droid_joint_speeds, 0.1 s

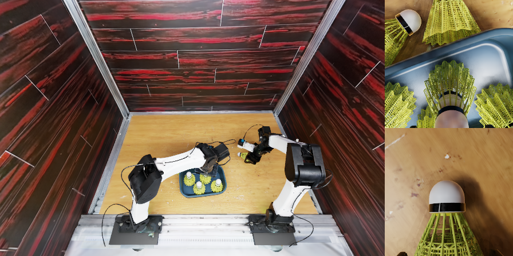R joints -4 106 63 -39 -18 -59, 346 -275 31, 14 29 -95, 84 -54 -4, 63. L joints -59 109 87 -61 -8 -44, 222 -11 106, 17 -3 -98, -24 -97 -1, 48. Camera -118 45 884, 63 2 -77, 0 -100 -2

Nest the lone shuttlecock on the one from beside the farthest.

[0.32, -0.70, -0.64, 1.35, -0.61, 0.80, 0.34, 0.29, -0.21, 0.30, -0.38, 0.64, 0.27, 0.28]
